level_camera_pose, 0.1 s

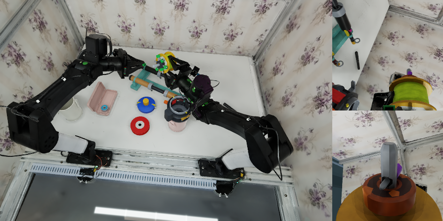R 19 530 518, -60 -16 78, -33 94 -6, 60. L -94 549 536, 87 34 36, 20 -90 38, 10. Camera 839, 2 87 50, 100 -2 0
R505632380440484578467594494060 L477637384587534536520410538010

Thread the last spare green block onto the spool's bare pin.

R505632380440484578467594494052 L484631386591522535508407537003
